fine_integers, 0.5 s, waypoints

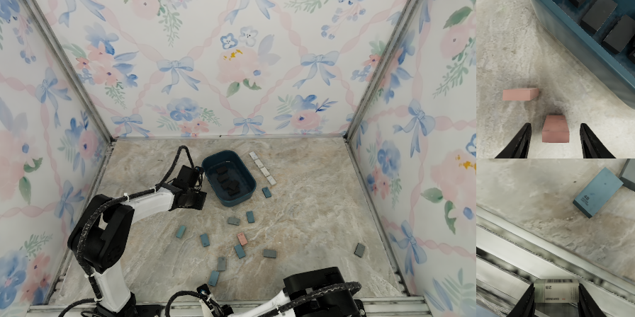R 1 43 14, 42 19 -89, 45 -89 2, 41. L 393 125 41, 46 -15 -87, -32 -95 0, 47. Camera -113 -22 907, 63 -2 -78, -2 -100 0
56,4255,1421,-28842,-7027,-7102,4110,39277,12505,4136,29252,-4896,7645,4694

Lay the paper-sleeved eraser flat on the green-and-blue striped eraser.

5750,7139,6487,-27715,-8939,-6942,2988,37559,16355,10393,29590,-3460,7908,4754
